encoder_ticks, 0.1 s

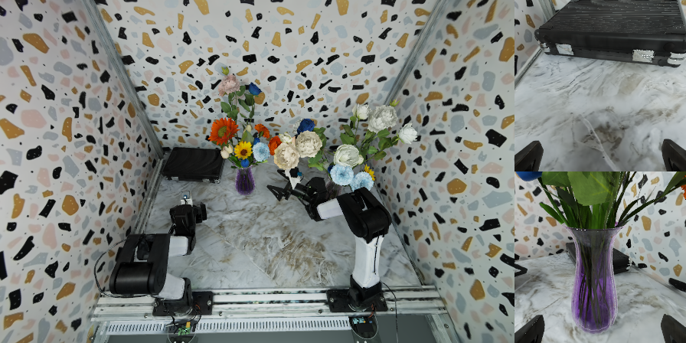R joints 20 118 51 69 -39 1, 431 -36 161, 51 86 3, 86 -51 1, 93. L joints -1 85 16 41 -12 0, 354 338 73, 88 21 -43, 19 -98 -9, 93. Camera -130 61 881, 64 -2 -76, -2 -100 1
2278,3388,2627,2833,1603,2062,93,2035,3010,2236,2518,1907,2047,93

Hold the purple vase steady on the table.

2292,3461,2711,2829,1549,2075,93,2035,3010,2236,2518,1907,2047,93
